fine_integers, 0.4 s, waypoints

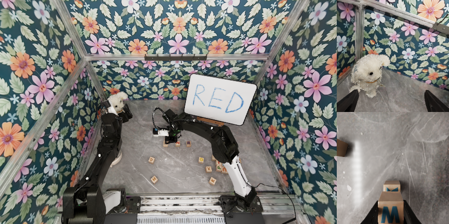R 340 71 66, -2 36 -93, 100 -1 -2, 29. L 406 330 300, 98 14 -13, 17 -94 28, 93. Camera -122 63 907, 64 0 -77, -1 -100 0
34046,7081,6614,-20217,-19956,-3551,2889,40557,33043,30041,22409,4891,20036,9260

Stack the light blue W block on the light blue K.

34206,7769,5845,-20221,-19978,-3791,1626,40555,33050,30065,22402,4895,20044,9260
